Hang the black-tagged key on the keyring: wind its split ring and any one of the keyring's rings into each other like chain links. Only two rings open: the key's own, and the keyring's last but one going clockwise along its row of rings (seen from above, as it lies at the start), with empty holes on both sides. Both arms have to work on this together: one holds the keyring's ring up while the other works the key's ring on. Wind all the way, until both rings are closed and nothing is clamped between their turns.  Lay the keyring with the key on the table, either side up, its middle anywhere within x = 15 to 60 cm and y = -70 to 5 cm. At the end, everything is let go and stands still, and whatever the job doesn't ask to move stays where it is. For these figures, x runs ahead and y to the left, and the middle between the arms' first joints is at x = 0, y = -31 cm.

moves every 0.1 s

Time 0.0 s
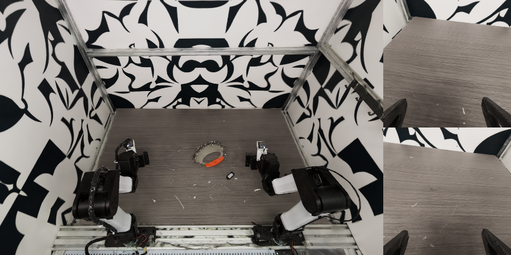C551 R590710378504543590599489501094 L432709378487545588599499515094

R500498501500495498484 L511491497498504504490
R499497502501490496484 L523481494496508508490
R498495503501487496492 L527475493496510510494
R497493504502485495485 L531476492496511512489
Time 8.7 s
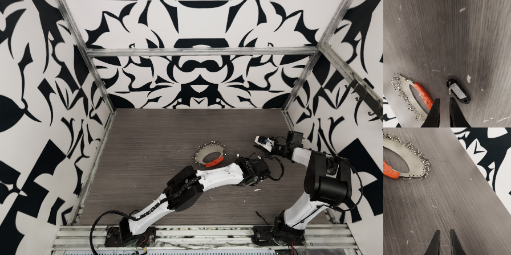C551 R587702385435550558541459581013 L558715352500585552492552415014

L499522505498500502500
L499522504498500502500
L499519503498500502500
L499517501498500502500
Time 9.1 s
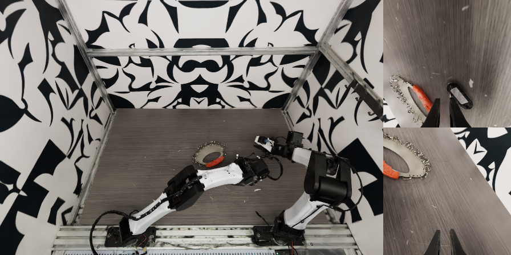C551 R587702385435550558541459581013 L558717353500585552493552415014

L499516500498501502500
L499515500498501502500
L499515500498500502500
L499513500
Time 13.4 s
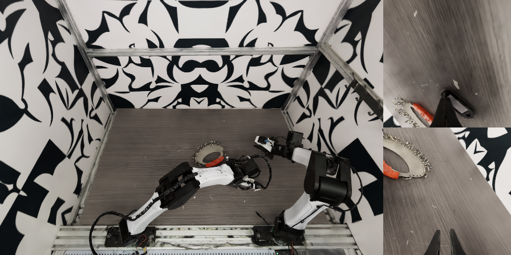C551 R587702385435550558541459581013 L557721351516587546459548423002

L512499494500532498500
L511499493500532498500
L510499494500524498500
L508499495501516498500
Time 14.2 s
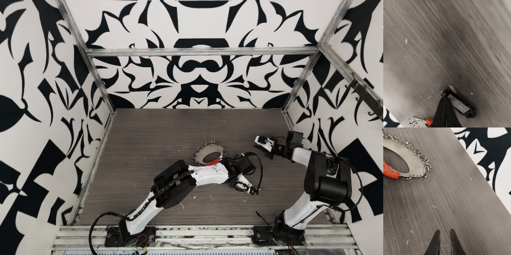C551 R587702385435550558541459581013 L560721350530587539439549438002

L501499497500502498500
L501499498
hold
hold
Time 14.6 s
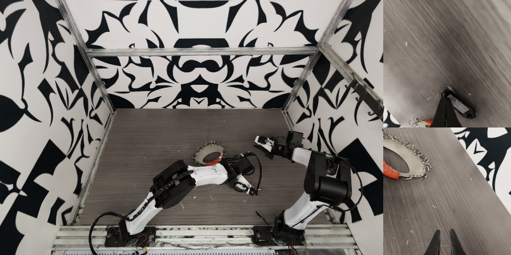C551 R587702385435550558541459581013 L560721350531587538438549439002

hold
hold
L500500500500500500511
L500500501500500500511
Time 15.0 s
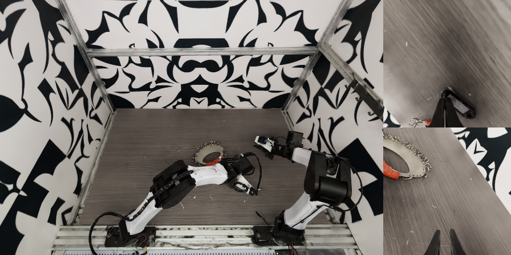C551 R587702385435550558541459581013 L560721350531587538438549439007

L500499501500500500508
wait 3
L498494498
L496489496
L493482492
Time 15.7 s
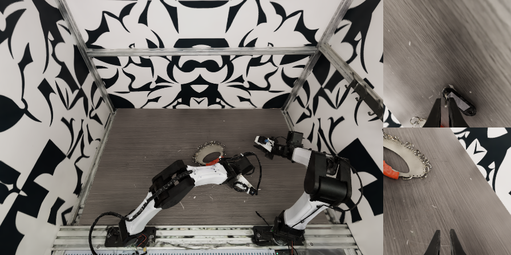C551 R587702385435550558541459581013 L560719349532586539439550439011

L490478489
L491486491492480493500
L493495494484461485500
L494505495477445478500
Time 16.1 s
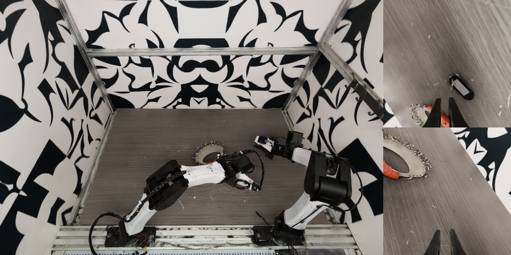C551 R587702385435550558541459581013 L559713348534586539457551425011

L494508496473437474500
L495507497472433472500
L496507497471431471500
L496506497471430470500
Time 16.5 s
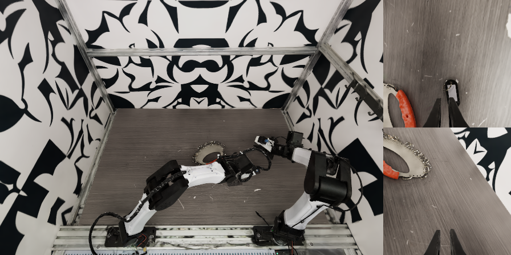C551 R587702385435550558541459581013 L558713348533586539524532408011

L497506497471430470500
L497506497471430469500
L497506497471430469500
L497506497471429469500
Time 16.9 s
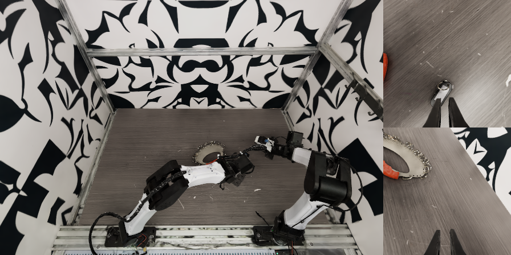C551 R587702385435550558541459581013 L558713348533586538581495442011

L498505498471429469500
L498504498471429469500
L498504498471430469500
L498504498472430469500
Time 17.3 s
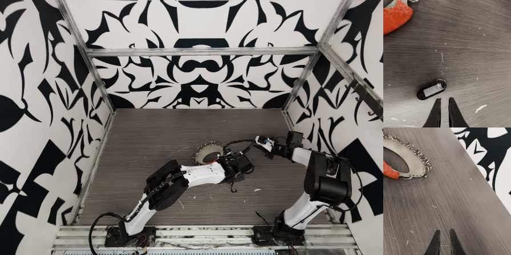C551 R587702385435550558541459581013 L558713348533586538591460510011

L498504498472430469500
L498504499479448478500
L498504499487468487500
L498504499493483494500
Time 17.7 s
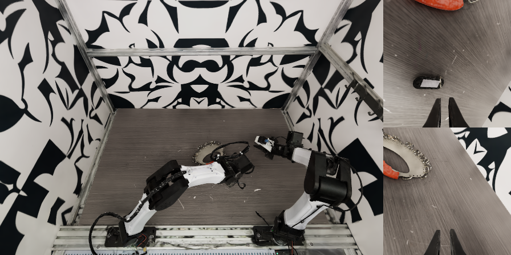C551 R587702385435550558541459581013 L558713348533586538565450557011

L498504498497491498500
L498504498498495500500
L498504499499497501500
L498504499
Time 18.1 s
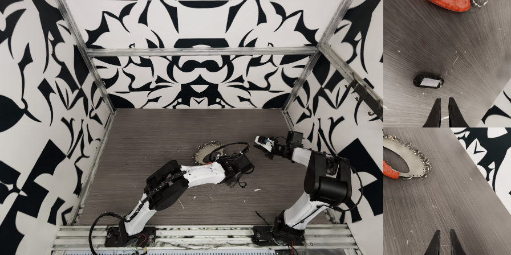C551 R587702385435550558541459581013 L558713348533586538560450562011

L498504499
L498504499
L497503500
L497503500
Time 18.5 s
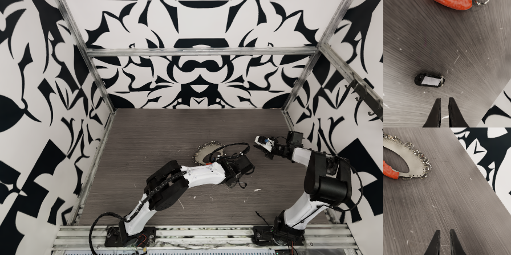C551 R587702385435550558541459581013 L558714347533587538560450562011

L498503501
L498502501
L499502501
L500502501
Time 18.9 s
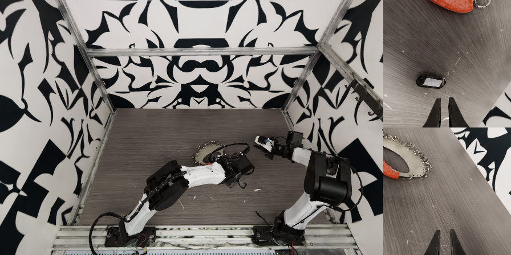C551 R587702385435550558541459581013 L557714347532587538561450562011

hold
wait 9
L501507503
L502511504
L502512505
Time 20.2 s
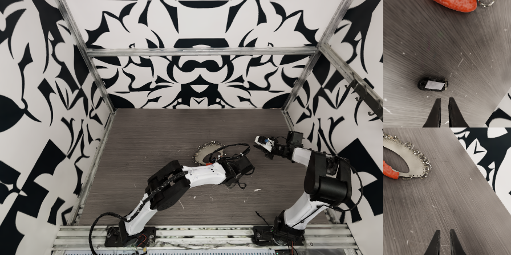C551 R587702385435550558541459581013 L557716347530588537562452562011

L505509505
L507506506
L507504507501500497500
L507503506501500497500
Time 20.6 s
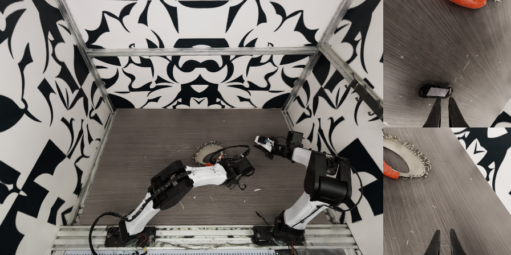C551 R587702385435550558541459581013 L558720348530588537563453562011

L506503507501500497500
L507503508501500497500
L506502508501500497500
L505501506501500497500
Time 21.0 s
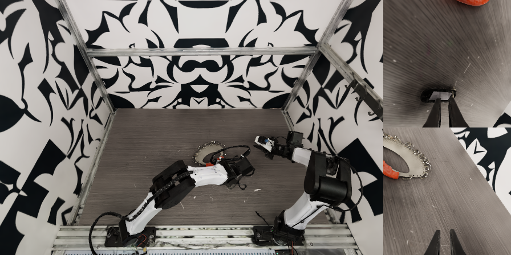C551 R587702385435550558541459581013 L559721349530588537563452561011

L504499505500500497500
L504498504
L503498504
L503498503
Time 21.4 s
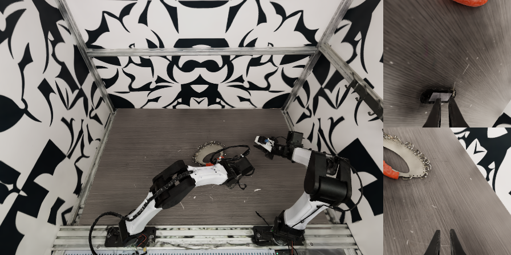C551 R587702385435550558541459581013 L559721349530587538563452561011

L503499502
L503499501
L502500499
hold
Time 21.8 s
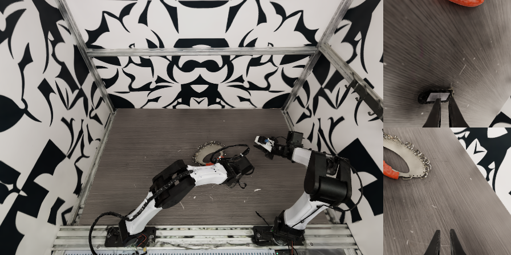C551 R587702385435550558541459581013 L560721350532587538562451561011

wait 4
L498498499
L497494498
L499491502
L501488506
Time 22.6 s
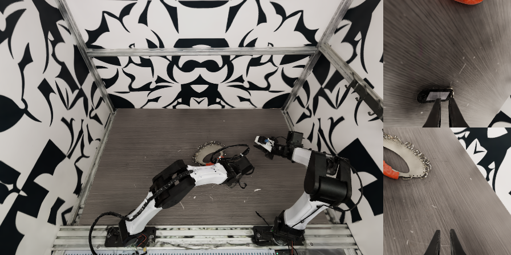C551 R587702385435550558541459581013 L560721350532587537562451561011

L501488506
L499492504
L495500499
L495503497499500503500
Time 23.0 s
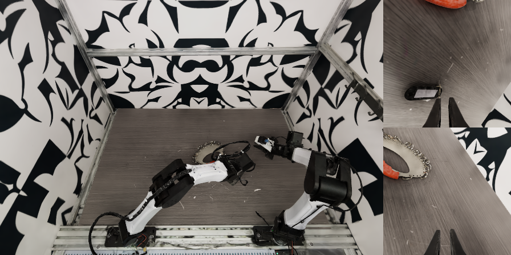C551 R587702385435550558541459581013 L561717352534586538560449561011

L495502497
L495502497
L496502497
L497501498
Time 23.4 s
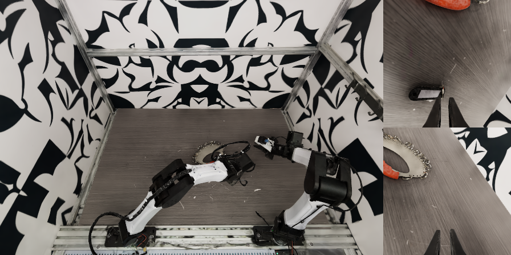C551 R587702385435550558541459581013 L560718352533587538561450562011

L498500499
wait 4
L500500501
L501501501
L501503502
L502503502
L502504503
L503505503
L503507503
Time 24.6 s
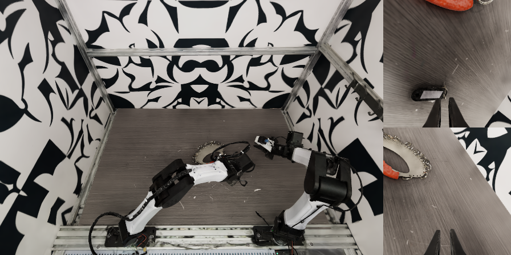C551 R587702385435550558541459581013 L560719351532587537562451562011

L504507504
L505506504
L506504505
L506502505
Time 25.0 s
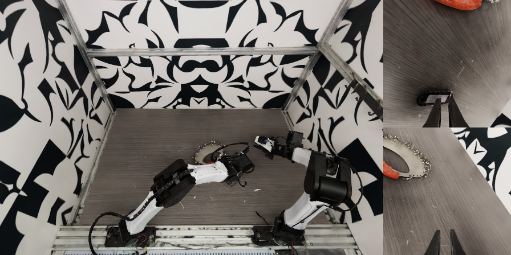C551 R587702385435550558541459581013 L560721351531588537562452562011

L506500505
L506499505
L506499505
L506499505
L505499505
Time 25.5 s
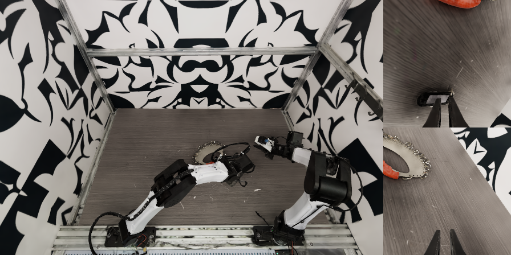C551 R587702385435550558541459581013 L560721352531587537562452562011

L504498504
L502498503
L501499502
hold
